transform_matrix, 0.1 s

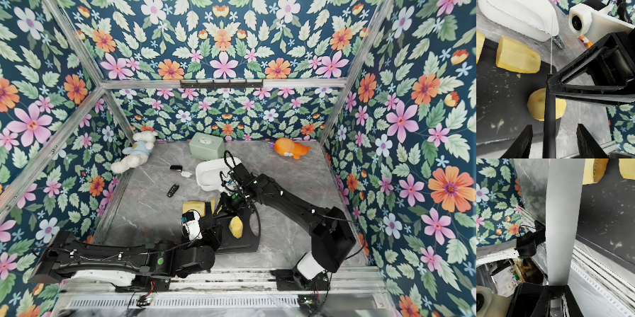R 184 20 188, -26 74 -62, 1 -64 -77, 13. L 134 20 184, 75 -43 -50, 1 -75 66, 46. Camera -112 -63 889, 63 0 -78, -1 -100 -1
right matrix: 0.965 0.005 -0.264 0.184 0.206 -0.640 0.740 0.020 -0.165 -0.768 -0.618 0.188; gripper: 0.013
left matrix: 0.659 0.007 0.752 0.134 0.500 -0.751 -0.431 0.020 0.562 0.660 -0.498 0.184; gripper: 0.046

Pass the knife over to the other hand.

right matrix: 0.965 0.006 -0.263 0.184 0.206 -0.639 0.741 0.020 -0.164 -0.769 -0.618 0.188; gripper: 0.006
left matrix: 0.635 0.004 0.773 0.139 0.498 -0.766 -0.405 0.026 0.590 0.642 -0.489 0.181; gripper: 0.045
